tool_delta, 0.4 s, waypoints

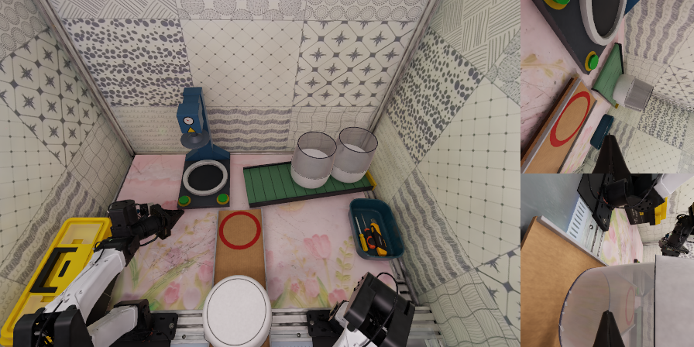R -43 776 10, -74 41 53, -18 -88 44, 0. L -268 725 415, 60 42 68, 10 -88 46, 0. Camera 889, 1 77 63, 100 -1 0

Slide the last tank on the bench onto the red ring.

R494471501509499489500 L500500500
